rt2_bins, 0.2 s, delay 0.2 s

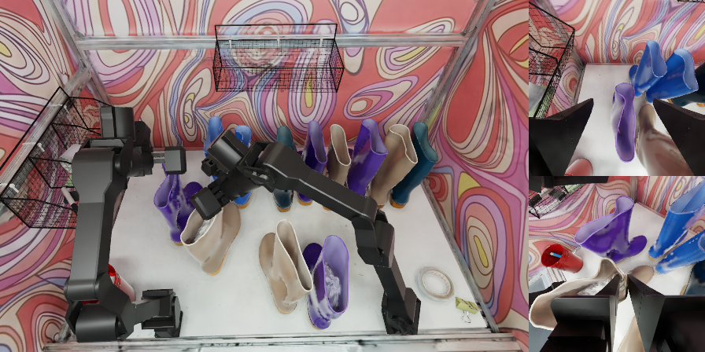R 227 164 290, 30 57 -76, 76 -62 -17, 8. L 287 312 348, 71 1 -71, 2 -100 0, 86. Camera -208 43 874, 64 0 -77, -1 -100 -1

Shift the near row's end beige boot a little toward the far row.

0 131 131 122 127 130 126 255 128 128 128 128 128 128 1
